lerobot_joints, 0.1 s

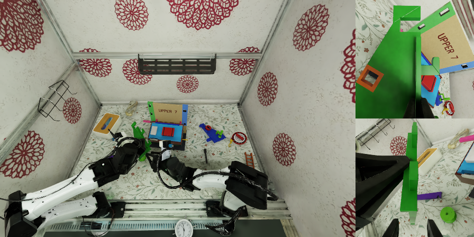R joints 66 86 33 42 14 42, 210 71 192, 61 78 -15, 56 -56 -62, 30. L joints -53 56 40 -14 -34 -75, 262 113 233, 89 -23 -39, 18 -62 76, 6. Camera -130 -64 879, 64 0 -77, -1 -100 0
{"right_j1.pos": 65.8, "right_j2.pos": 85.8, "right_j3.pos": 32.7, "right_j4.pos": 42.1, "right_j5.pos": 14.4, "right_j6.pos": 41.6, "right_grip.pos": 32, "left_j1.pos": -52.8, "left_j2.pos": 56.4, "left_j3.pos": 40.3, "left_j4.pos": -14.2, "left_j5.pos": -34.2, "left_j6.pos": -75.0, "left_grip.pos": 6}

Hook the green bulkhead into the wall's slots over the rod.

{"right_j1.pos": 65.8, "right_j2.pos": 85.8, "right_j3.pos": 32.7, "right_j4.pos": 42.1, "right_j5.pos": 14.4, "right_j6.pos": 41.6, "right_grip.pos": 32, "left_j1.pos": -53.3, "left_j2.pos": 56.9, "left_j3.pos": 41.2, "left_j4.pos": -14.5, "left_j5.pos": -34.8, "left_j6.pos": -75.5, "left_grip.pos": 0}
